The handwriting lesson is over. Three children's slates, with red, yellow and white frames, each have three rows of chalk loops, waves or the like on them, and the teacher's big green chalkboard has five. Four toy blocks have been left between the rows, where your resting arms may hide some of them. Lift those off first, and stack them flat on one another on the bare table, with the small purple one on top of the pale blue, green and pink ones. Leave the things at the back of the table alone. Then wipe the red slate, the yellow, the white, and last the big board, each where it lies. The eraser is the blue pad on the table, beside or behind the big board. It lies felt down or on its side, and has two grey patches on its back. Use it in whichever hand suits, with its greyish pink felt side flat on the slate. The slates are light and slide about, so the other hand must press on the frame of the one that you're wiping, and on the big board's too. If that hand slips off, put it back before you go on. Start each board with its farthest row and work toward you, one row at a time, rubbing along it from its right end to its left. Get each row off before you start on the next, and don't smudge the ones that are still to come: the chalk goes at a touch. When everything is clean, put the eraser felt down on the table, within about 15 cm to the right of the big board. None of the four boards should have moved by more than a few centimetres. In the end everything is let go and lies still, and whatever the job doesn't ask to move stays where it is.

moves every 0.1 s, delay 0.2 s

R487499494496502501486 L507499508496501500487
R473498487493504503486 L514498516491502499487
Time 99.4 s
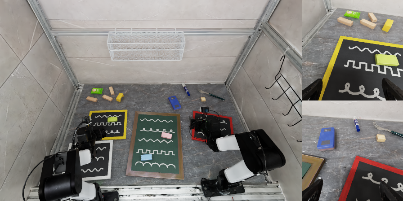C552 R574711384488547588599500513093 L418710365484550585598495522093

R463494483490506504493 L520494525489502499493
R473489490494508504500 L515492523491501499500
R479489492493512504500 L514499518488500499500
R479494487490514503500 L514505515485500499500
R471493484489514503500 L519503521484501499500
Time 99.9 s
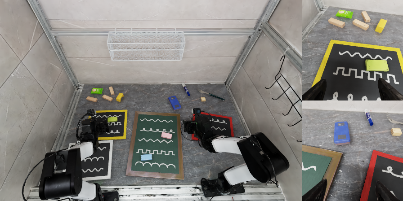C552 R561711379488555583599504512080 L424708373487557581598495518080

R479491488492512503500 L515500517488501499500
R482493487492514503500 L514503515487501499500
R481496484490515502500 L515506514486501499500
R472495482489515502500 L520506520484502499500
R479497486492513501500 L517503516488502500500
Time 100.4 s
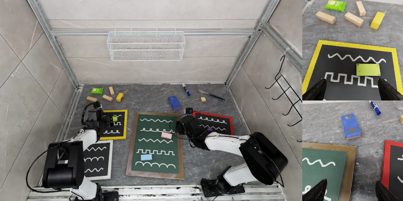C552 R547709373492564576600509503080 L431709380491570571599497516080

R484502484491514500500 L514510512489501500500
R484505482490515499500 L512518509488501500500
R478502482490514499500 L513522512488501499500
R481499485492512499500 L512517511491501500500
R491504488494512498500 L508507506495501500500
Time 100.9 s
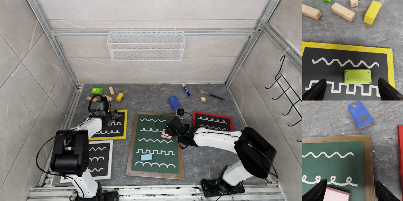C552 R532708367497573568599512492080 L437714387494579561599498513080

R497508490495511497500 L504500503
R497510491496509497500 L501496504
R497507493497507497500 L501495505
R497503496499506498500 L501495505
R497502497500505498500 L501497504
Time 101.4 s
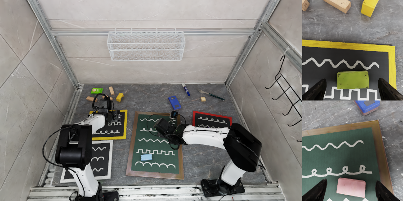C552 R527712362502578562598511483080 L439716388495582557599498512080

R497502498500505498500
R497502498500505497500 L501502499
R497501498500504497500
R499500499500504497500
R501498499501503497500
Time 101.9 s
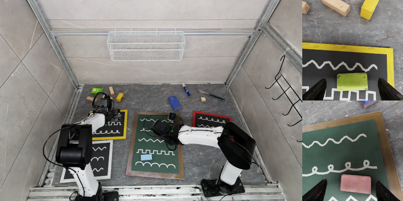C552 R524714361503580560597512479080 L439716389494582557599498512080

R503498500501503497500
R503497501501502497500
R503497501501502497500
R503497501501502497500
R503498501502501497500
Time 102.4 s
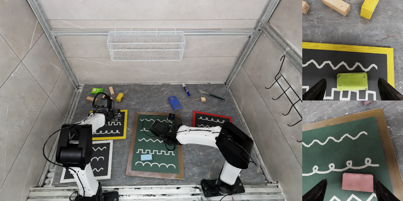C552 R523714360504581559597512478080 L439716389494582557599498512080

R503499500501501497500
R502500500
hold
hold
hold
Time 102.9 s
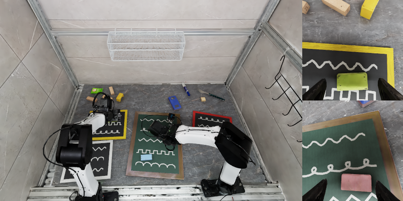C552 R524714361507580560597509476080 L439716389494582557599498512080

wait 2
L500507499498500500500
L500512498497500500500
L500517497496500500500
L500517497496500500500
L501514498496500500500
L501512498497500500500
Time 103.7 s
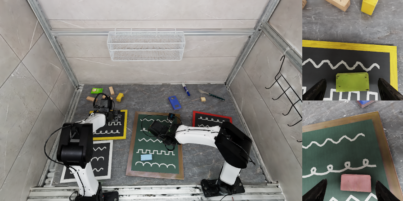C552 R524714361507580560597509476080 L439719388494584554599499512080

L501508499
L500507499
L500507499498500500500
L500509499
L500510499497500500500
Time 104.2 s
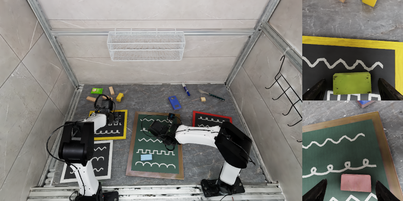C552 R524714361507580560597509476080 L439722387494585552599499512080

L500507499
L500504500
hold
hold
hold
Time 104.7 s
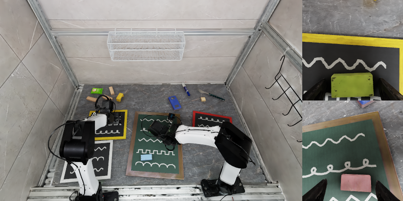C552 R524714361507580560597509476080 L439724387494586551599500512080

hold
L500502499
L500502499
L500502498
hold
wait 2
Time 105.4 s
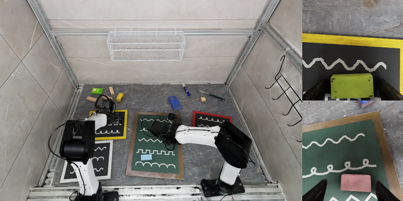C552 R524714361507580560597509476080 L439724387494586550599500512080

L500500499500500500464
L500500500500500500464
L500500500500500500482
L499500499500499500485
L499500500500499500485
L499500500500500500485
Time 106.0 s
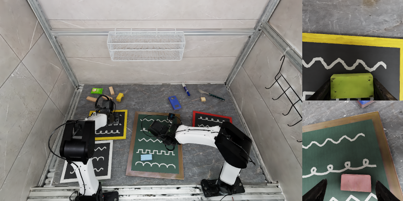C552 R524714361507580560597509476080 L439724387494586550599500512060

L499485502504500500490
L500470505508500500490
L500457507512500500490
L510449512513501500490
L520449515512502500490
